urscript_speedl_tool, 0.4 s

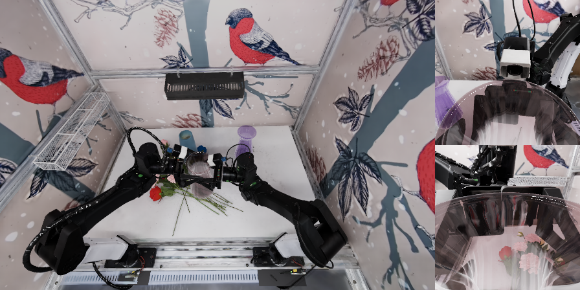R -84 602 366, -99 0 10, 10 0 99, 75. L -78 563 366, 100 5 1, 1 0 -100, 94. Camera 871, -2 77 64, 100 2 0

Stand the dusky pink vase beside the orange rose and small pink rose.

speedl(in_tool([0.000, 0.000, 0.000, 0.00, 0.00, 0.00]), a=5) # right
rq_move(107) # right
speedl(in_tool([-0.001, -0.001, -0.001, 0.00, -0.01, -0.01]), a=5) # left
rq_move(11) # left
